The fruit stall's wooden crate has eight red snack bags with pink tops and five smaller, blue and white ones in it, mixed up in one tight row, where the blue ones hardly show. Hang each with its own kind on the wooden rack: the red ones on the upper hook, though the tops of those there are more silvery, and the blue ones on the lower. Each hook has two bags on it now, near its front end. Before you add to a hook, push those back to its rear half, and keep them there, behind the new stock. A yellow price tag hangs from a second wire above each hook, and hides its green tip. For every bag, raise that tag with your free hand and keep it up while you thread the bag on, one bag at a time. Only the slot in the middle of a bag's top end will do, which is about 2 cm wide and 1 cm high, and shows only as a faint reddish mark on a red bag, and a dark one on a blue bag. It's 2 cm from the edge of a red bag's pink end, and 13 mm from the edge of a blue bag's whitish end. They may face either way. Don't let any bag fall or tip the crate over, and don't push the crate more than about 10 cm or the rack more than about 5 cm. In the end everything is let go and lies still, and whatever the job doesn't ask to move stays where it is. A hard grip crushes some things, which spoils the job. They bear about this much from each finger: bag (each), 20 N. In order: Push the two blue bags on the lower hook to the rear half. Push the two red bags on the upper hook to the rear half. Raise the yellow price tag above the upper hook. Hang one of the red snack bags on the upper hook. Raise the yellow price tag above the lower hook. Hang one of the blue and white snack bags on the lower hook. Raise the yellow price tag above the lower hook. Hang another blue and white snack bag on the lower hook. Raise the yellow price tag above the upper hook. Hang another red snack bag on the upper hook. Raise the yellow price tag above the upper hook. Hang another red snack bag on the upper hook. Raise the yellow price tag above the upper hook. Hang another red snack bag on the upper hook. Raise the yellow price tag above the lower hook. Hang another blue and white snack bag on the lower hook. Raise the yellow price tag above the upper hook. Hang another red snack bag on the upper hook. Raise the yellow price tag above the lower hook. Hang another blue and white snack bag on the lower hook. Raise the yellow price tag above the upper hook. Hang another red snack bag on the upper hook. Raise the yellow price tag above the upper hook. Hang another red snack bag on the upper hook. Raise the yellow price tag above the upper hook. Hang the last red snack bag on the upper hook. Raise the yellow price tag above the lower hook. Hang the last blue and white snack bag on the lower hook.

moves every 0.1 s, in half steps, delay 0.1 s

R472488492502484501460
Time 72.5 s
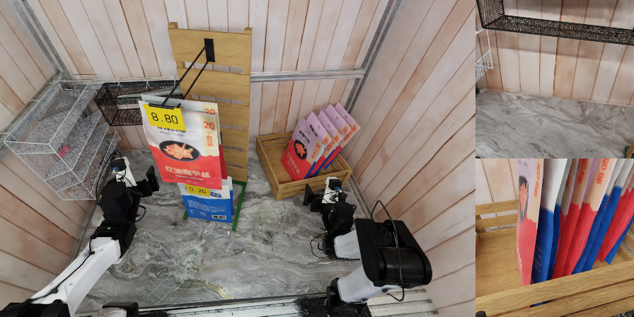C547 R573677381501513599600507498093 L413648378487515598598490515093

R444476488503470499460
R421464481504456500460
R406456478507450500474
R398464476504444500483
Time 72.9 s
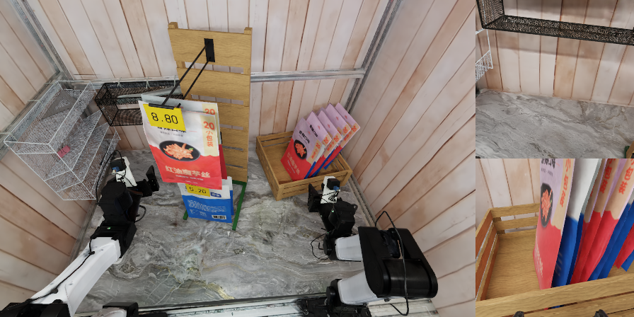C547 R567673379489510599599507510039 L413648378487515598598490515093

R396470475503444499500
R399468474503444499500
R398460476505444499500
R398450479508442498500
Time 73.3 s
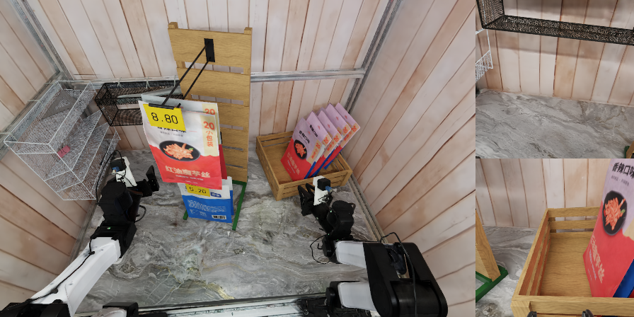C547 R553670376464510593593509535029 L413648378487515598598490515093

R399448477510442499500
R401448475510442499500
R400450473510444499500
R401448471510444499500
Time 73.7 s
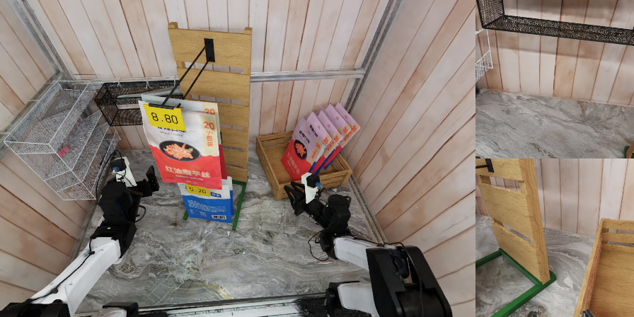C547 R539664373441507580580509559029 L413648378487515598598490515093

R404446470512444500500
R405450471510444499500
R405454471510444499500
R411462473507448500500
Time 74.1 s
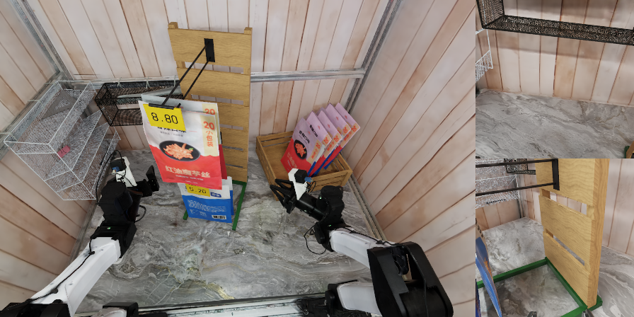C547 R524657369421503562562506578029 L413648378487515598598490515093

R423468473505454499500
R437472476505460499500
R458478484505472499500
R466482487505478499500
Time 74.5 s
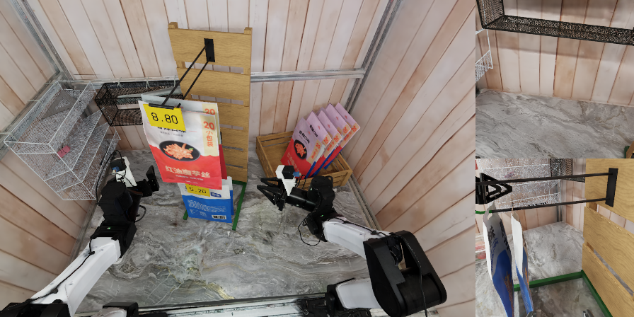C547 R513652366410502543543505590029 L413648378487515598598490515093

R468484488503480499500
R467482489504480500500
R470482491505482499500
R475484492504484500500
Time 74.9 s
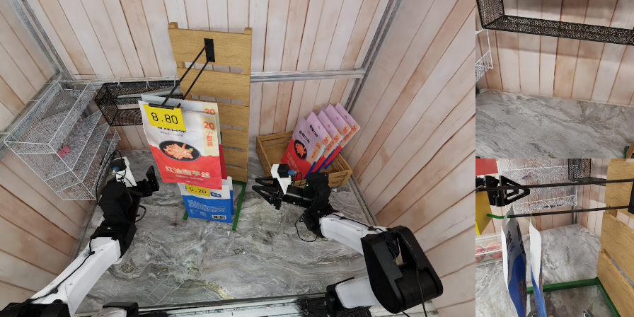C547 R509651365406501535535504593029 L413648378487515598598490515093

R475484492504484500500
R474484494504484500500
R475484495504486500500
R481484496504488500500
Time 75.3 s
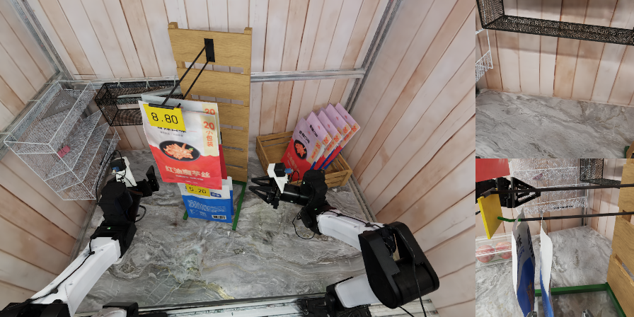C547 R506650364404501530530504595029 L413648378487515598598490515093

R488488497503492499500
R490490497503494499500
R492492498
R492492498
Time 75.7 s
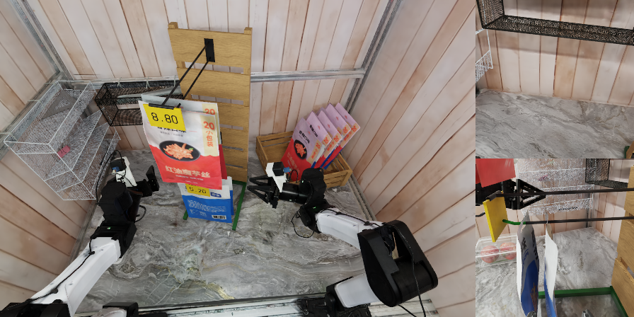C547 R505649364404501527527504596029 L413648378487515598598490515093

R492490498
R494492499
R496494500
hold
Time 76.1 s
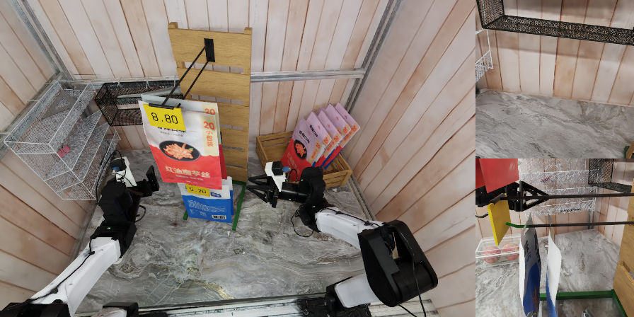C547 R504648363403500526526502597029 L413648378487515598598490515093

hold
hold
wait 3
R476506490
R450512479
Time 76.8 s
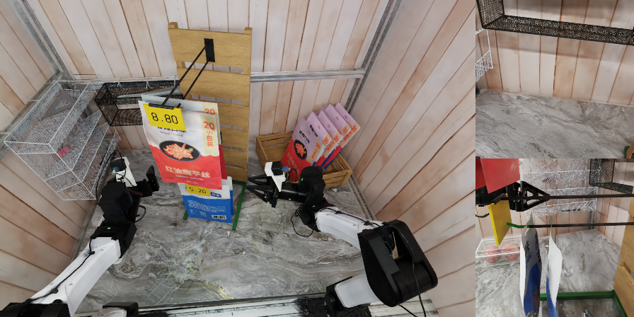C547 R504648363403501525525502597029 L413648378487515598598490515093

R431516475
R433518483
R444512504502510501500
R448506520503512502500
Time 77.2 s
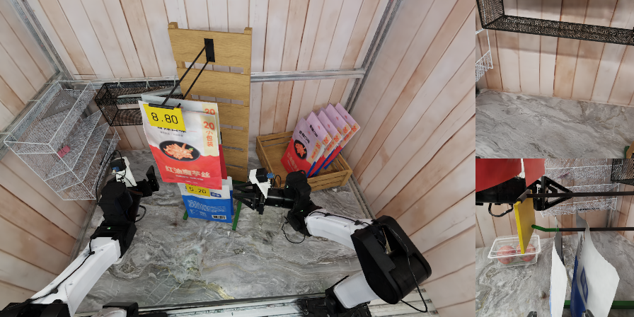C547 R492651357402502519519503598029 L413648378487515598598490515093

R451496531505512503500
R448486532507512504500
R468484525507510504477
R487486518505510503477
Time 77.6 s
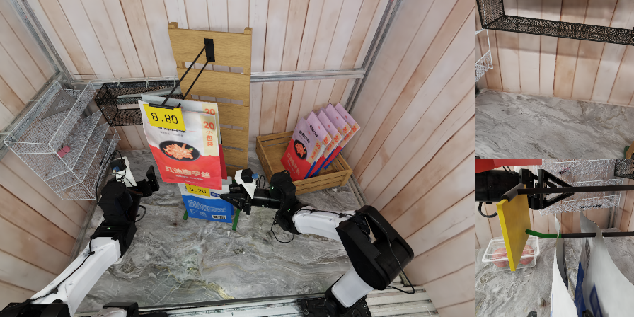C547 R482653359402503520520504598023 L413648378487515598598490515093

R502490515505510503490
R505490515505508503500
R504490512505508503500
R504490512505506503500
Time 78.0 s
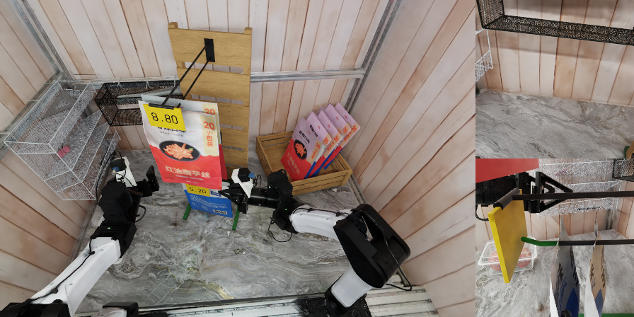C547 R481652360402503522522503598003 L413648378487515598598490515093

R505490510503506502500
R503492507503504502500
R509490517
R516490528
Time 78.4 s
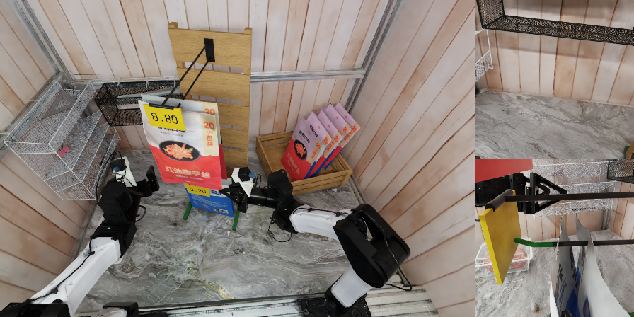C547 R481652361403503524524503597003 L413648378487515598598490515093

R516490540
R518492548
R515496549
R513498545500494500500
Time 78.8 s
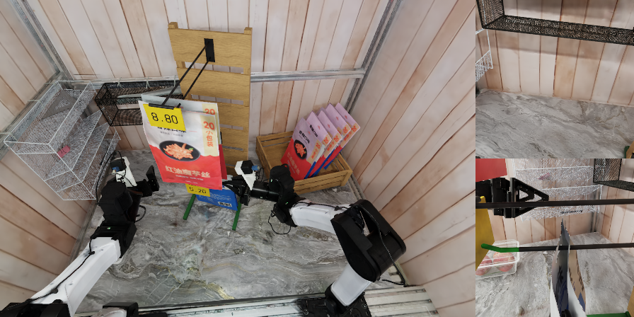C547 R484651368404501527527502596003 L413648378487515598598490515093

R513502545500492500500
R513502545498492499500
R513504548498492499500
R514504546497492498500
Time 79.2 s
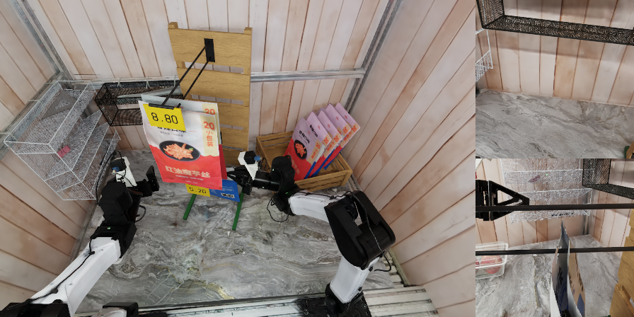C547 R486650378404500527527501596003 L413648378487515598598490515093

R514506546497494498500
R513508545495494497500
R509510528495494497500
R508510526494494499500
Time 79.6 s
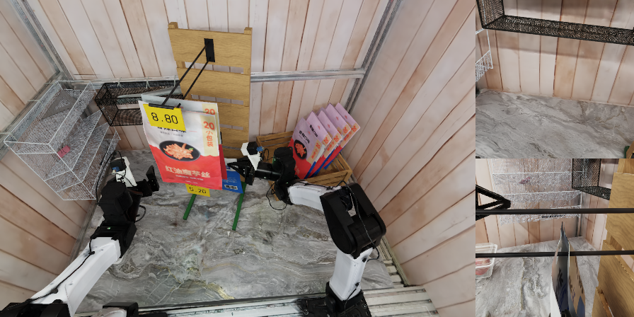C547 R488650387404500527527500596003 L413648378487515598598490515093

R507512523494494499500
R509512528494494499500
R509510520492494498500
R508510514492494498500
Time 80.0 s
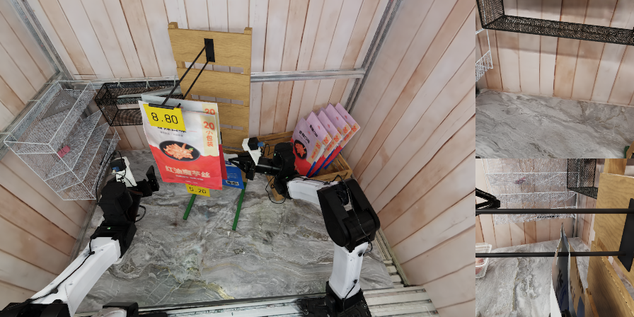C547 R489650392404499527527499596003 L413648378487515598598490515093

R505510510492494498500
R504512512492494498500
R505512515492496498500
R507512516492496498500
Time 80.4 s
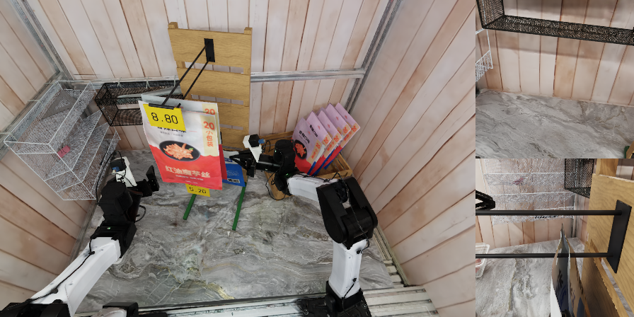C547 R489649394403499526526499597003 L413648378487515598598490515093

R507512516492496498500
R507512511492496498500
R506512506492496498500
R506512501494498499500
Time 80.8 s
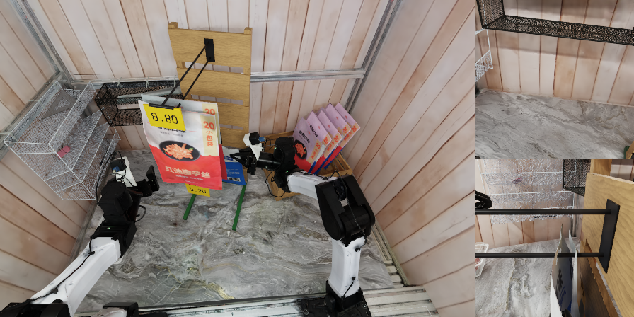C547 R490650396403500525525500597003 L413648378487515598598490515093

R504512500494498499500
R504512500494498499500
R504512500494498499500
R504510500494498499500
R503508499494498499500
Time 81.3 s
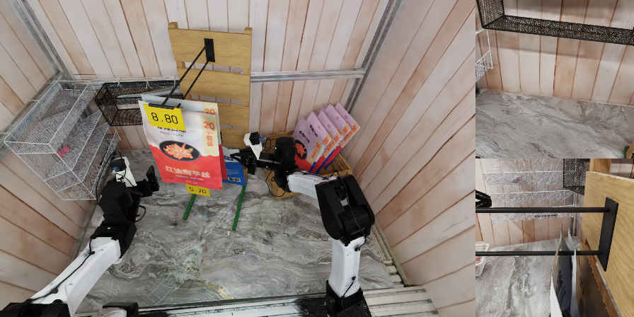C547 R490650397403500525525500597003 L413648378487515598598490515093

R501506498
hold
hold
hold
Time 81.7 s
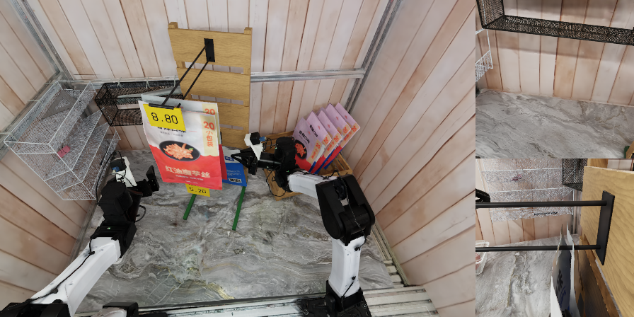C547 R491651397403501525525501597003 L413648378487515598598490515093

R498502499498498499517
R498500499498498499517
R500502500500500500510
hold
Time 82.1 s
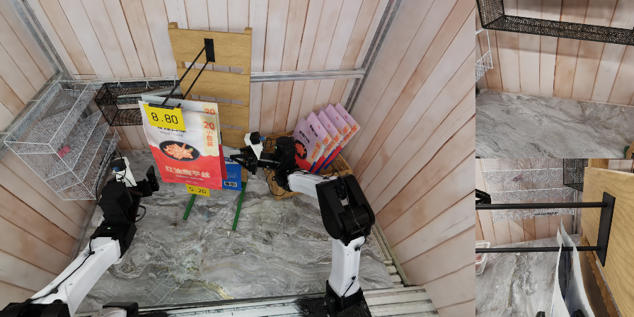C547 R491650397403501524524502597019 L413648378487515598598490515093

R500504500
hold
hold
hold
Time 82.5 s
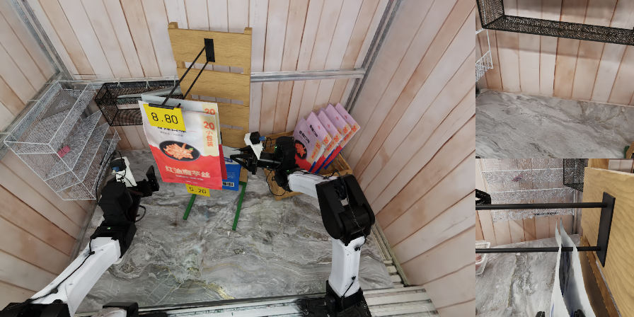C547 R491651397403501524524502597019 L413648378487515598598490515093

R529504490
R558504481
R571502475
R574468463505498503509
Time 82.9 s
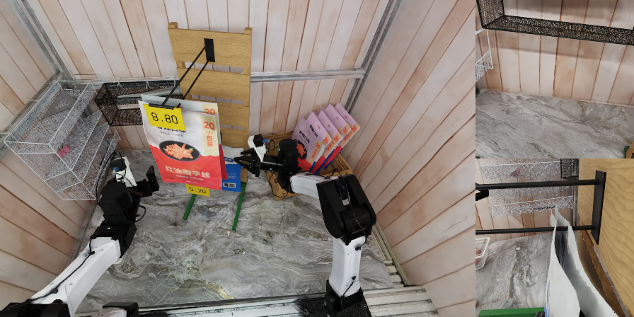C547 R496656397403503526526505596019 L413648378487515598598490515093

R566432448512494507509
R547426449514492508505
R525400438514494511500
R509380426512494514500
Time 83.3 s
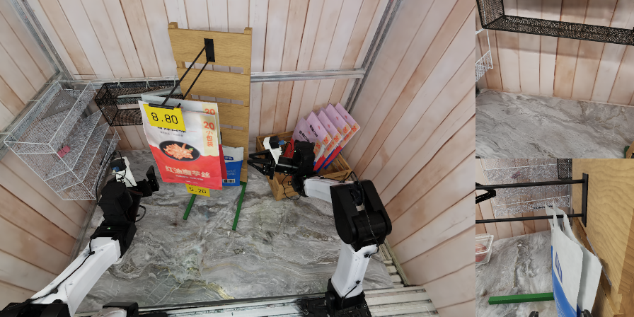C547 R507652393404501527527505596027 L413648378487515598598490515093

R505358414510496518500
R501340409513496522500
R499344408510496522500
R498354410506496522500
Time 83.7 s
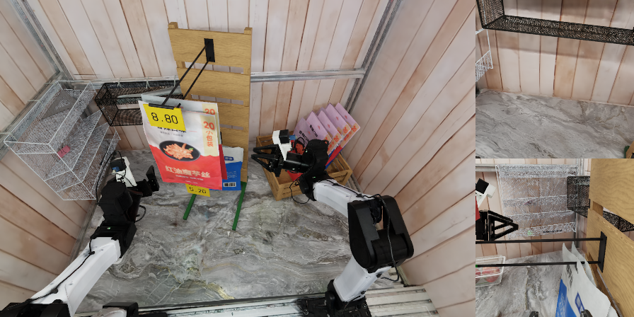C547 R509632382404492525525501597027 L413648378487515598598490515093

R501362417501500522500
R502364419499502521500
R500364423498502522500
R498364429497502521500
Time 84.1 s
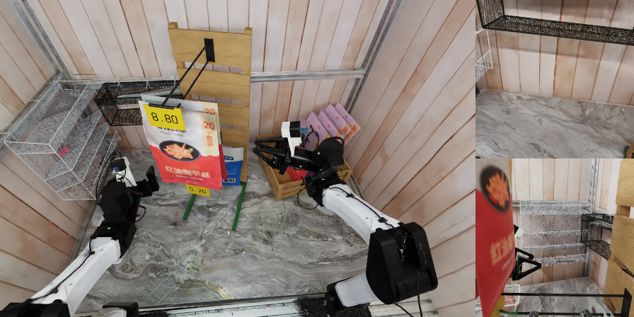C547 R508611369404481522523499597027 L413648378487515598598490515093

R491362437497504521500
R489362440498506520500
R482368445496506519500
R478374452496506519500
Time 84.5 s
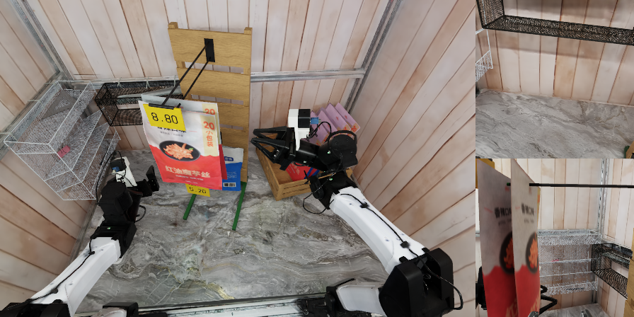C547 R506591359406472520521498598027 L413648378487515598598490515093

R472380457495506516500
R470386461493508515500
R485422475492510509500
R495462492492510505500
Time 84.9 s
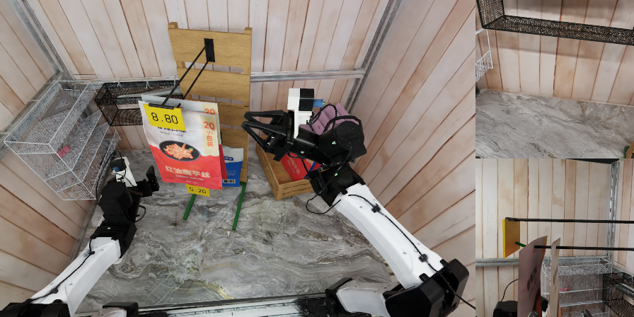C547 R500572350408464517519498598027 L413648378487515598598490515093

R504496509490512501500
R505498508495510501500
R506494501499508502500
R507492497499506502500
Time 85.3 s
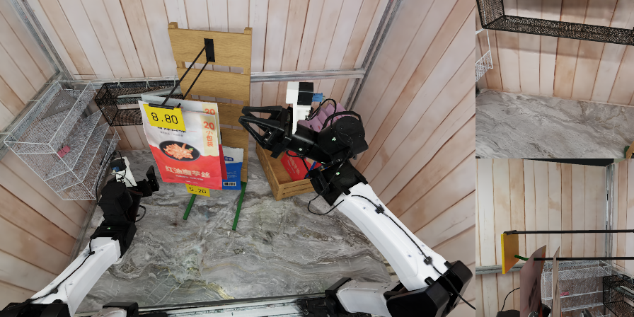C547 R499570351409464521522502598027 L413648378487515598598490515093

R506492494
R506490490
R505488487
R503490488
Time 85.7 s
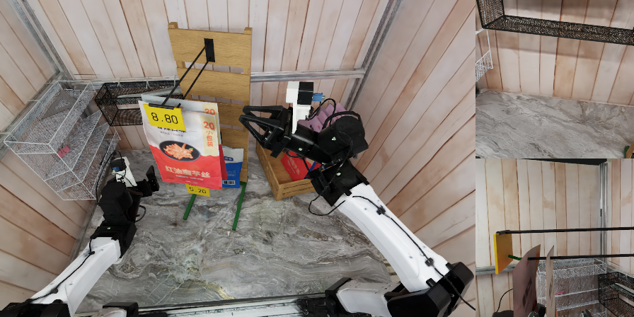C547 R500570352410465524524503597027 L413648378487515598598490515093

R501496494
hold
hold
hold
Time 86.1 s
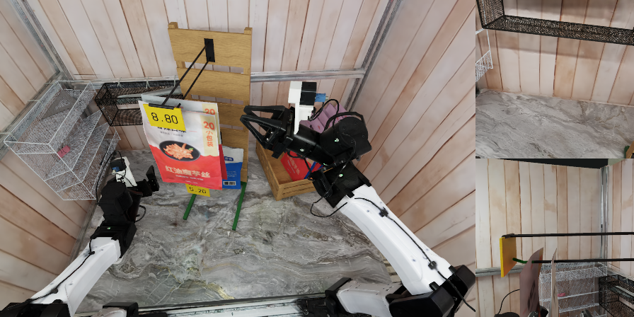C547 R500569350410464523524502597027 L413648378487515598598490515093

hold
hold
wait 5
R475502487
R451504473
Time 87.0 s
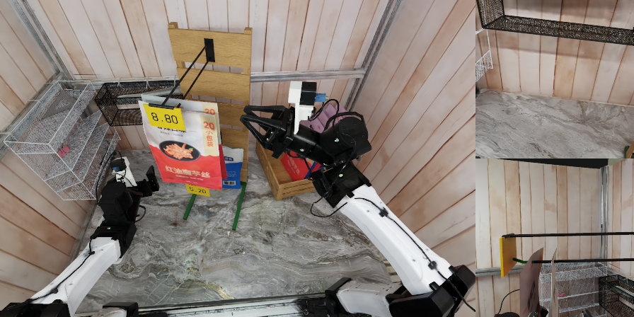C547 R500569350410464523524502597027 L413648378487515598598490515093

R432504466
R431506475
R436506501499510497500
R437506523499512497500
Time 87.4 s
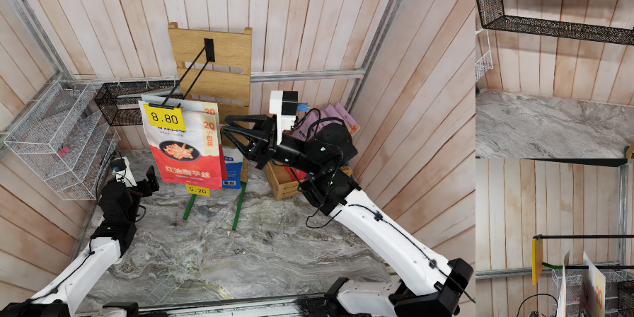C547 R489569342409463518519501598027 L413648378487515598598490515093

R438508537499512497500
R436510536497510498500
R457508525498508499479
R479502515500506500479
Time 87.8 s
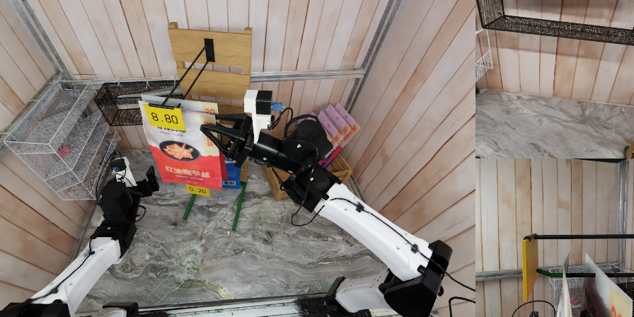C547 R479570345409464520521501598022 L413648378487515598598490515093

R496498511500506500490
R499494506
R497496505
R497496505
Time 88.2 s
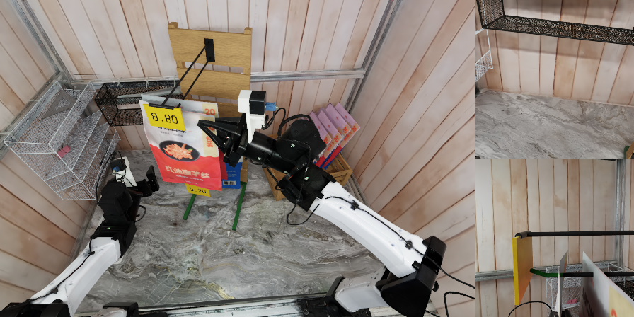C547 R478570346409464522523502597003 L413648378487515598598490515093

R498496503
R496500502
R504500516
R509500531
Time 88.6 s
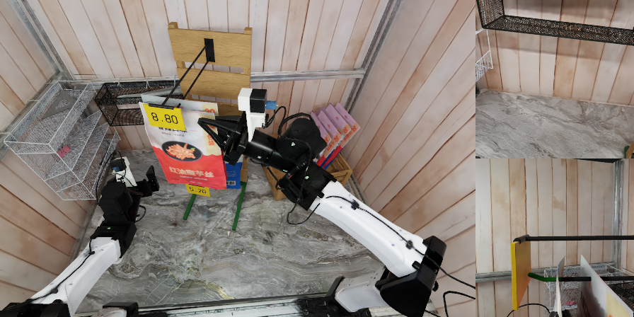C547 R478569346410464523524501597003 L413648378487515598598490515093

R515500549
R519500558
R523502567
R523502567
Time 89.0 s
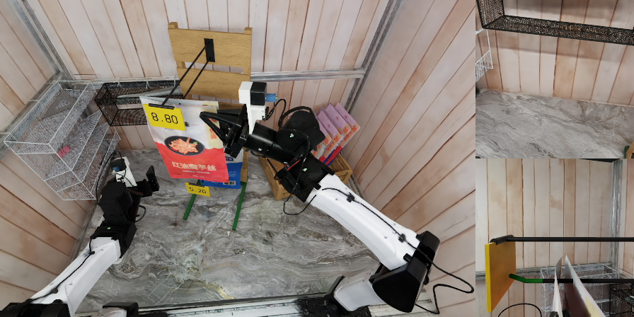C547 R479569352409464521523500597003 L413648378487515598598490515093

R524502573
R526502581
R527502584496506502500
R529502585496506502500
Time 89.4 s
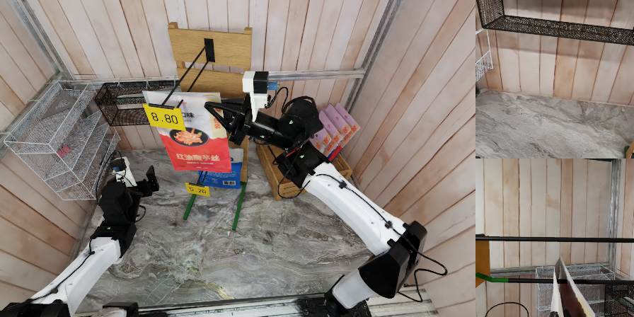C547 R481569361408465519520499598003 L413648378487515598598490515093

R530502583495506504500
R531502584493506503500
R531502584493506503500
R532504587493506503500
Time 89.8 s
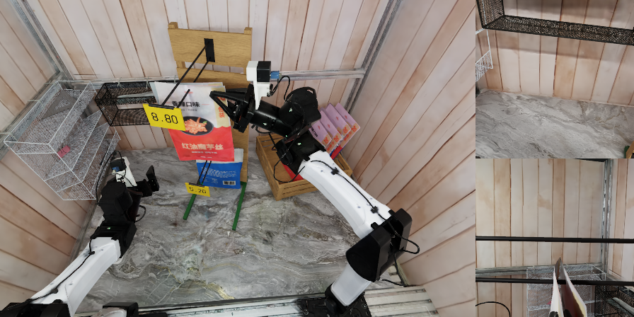C547 R483569371408465518520499598003 L413648378487515598598490515093

R532504587493508503500
R530504586493506503500
R531504584493508503500
R529504576493508503500
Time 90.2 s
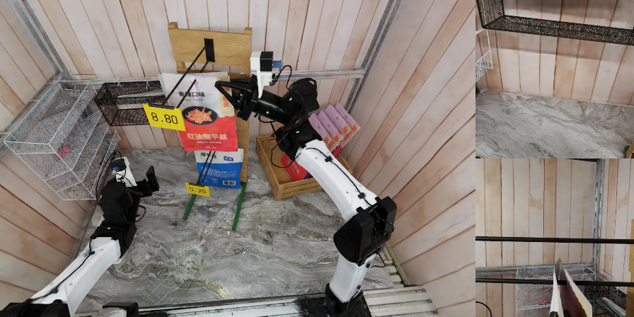C547 R485569381408465518520498598003 L413648378487515598598490515093

R528504566493508503500
R526506550493508503500
R525506548492508502500
R523506547491508504500
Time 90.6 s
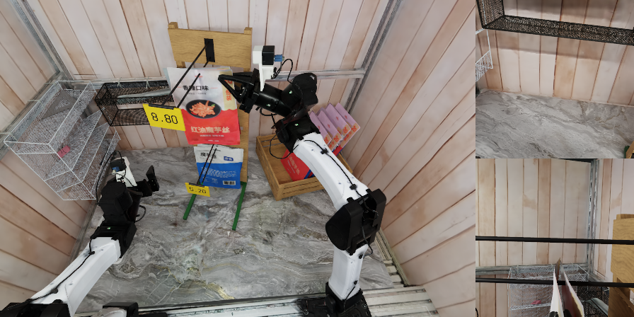C547 R486569387408464517520498598003 L413648378487515598598490515093

R524506549491508504500
R526506550492508505500
R525506552493510503500
R526506553492510505500
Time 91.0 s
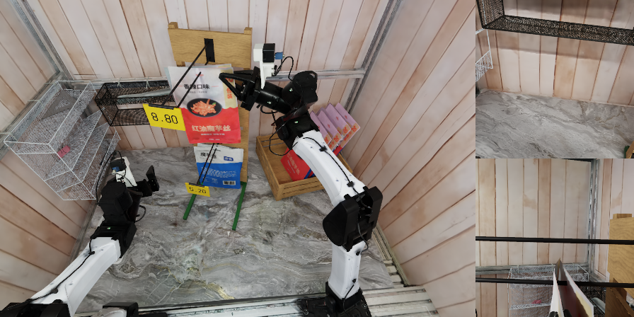C547 R487569389408465516518498598003 L413648378487515598598490515093

R526506550492512505500
R523506544491510504500
R521506538491510504500
R522506537491510504500
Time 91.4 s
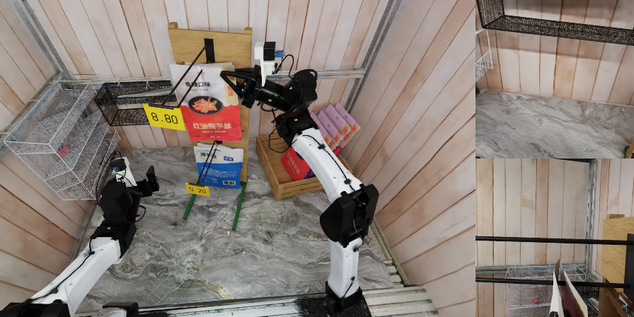C547 R487569391408464516518498598003 L413648378487515598598490515093

R522506534491510504500
R522506534491512504500
R522506534492512502500
R520506533493510503500
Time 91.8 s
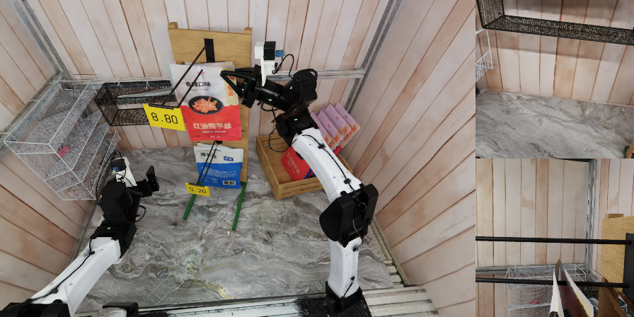C547 R488569392408464516518498598003 L413648378487515598598490515093

R518506532493510503500
R514506527493508503500
R504506516495506501500
R498506508
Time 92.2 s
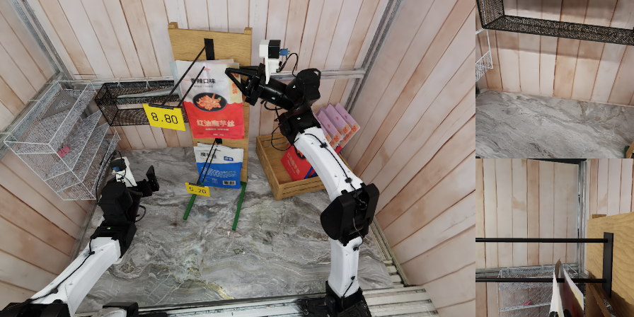C547 R490569395409463521522500598003 L413648378487515598598490515093

R495506504
R495506501
R495506501
R496506500
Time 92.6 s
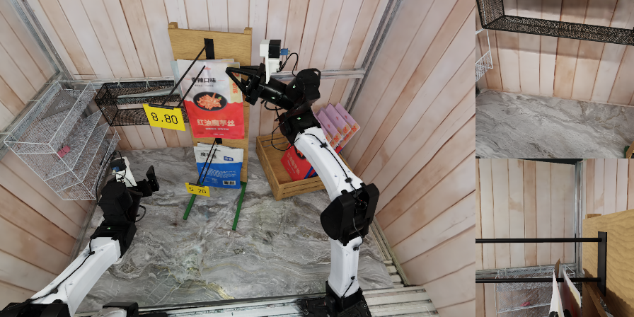C547 R491569396410463522523501597003 L413648378487515598598490515093

R496506500
R496506500
R496506500
R496506500
R496506500
R496506500
R496504500
R496506500
R496504500
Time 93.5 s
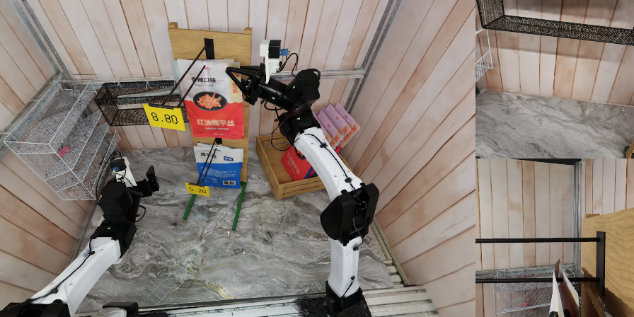C547 R491569396410463522524501597003 L413648378487515598598490515093

R497504498
R497504498
R497504498
R497502498
R498502496501498498516 L514484497503506514460
R499502497501498498516 L526468492507514527460
R499500495501496498510 L538454488511518539460
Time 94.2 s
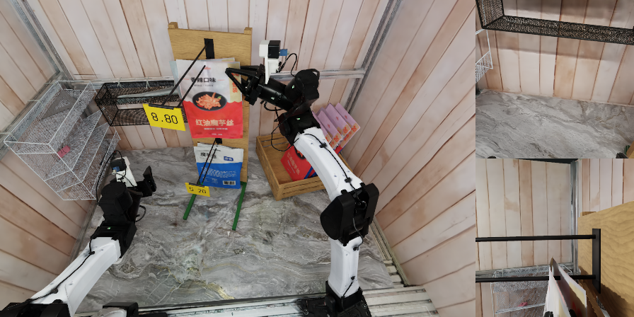C547 R491570397410464525525504597014 L414647378487515598599492514064

R499490483507494500500 L544442485514522546460
R527486470511494502500 L544444485514522546461
R556486461511494502500 L539450486515520544481
R573484455509494501500 L533456487514516539500
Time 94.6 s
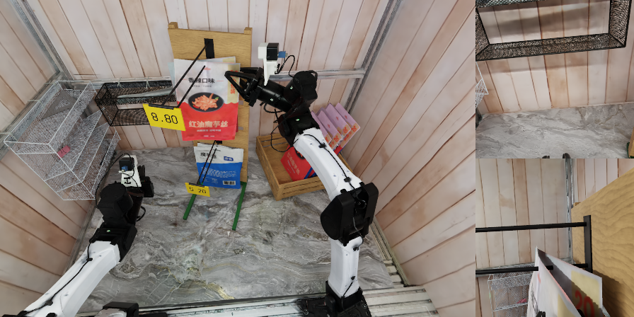C547 R491574399410466526526506596019 L419641376495508600599511505005

R592466443509498501500 L534454486515516537500
R594454428512498500500 L536452482516516540500
R576450420513496501500 L533454485516514535500
R572458422508504495500 L535450481520514537500
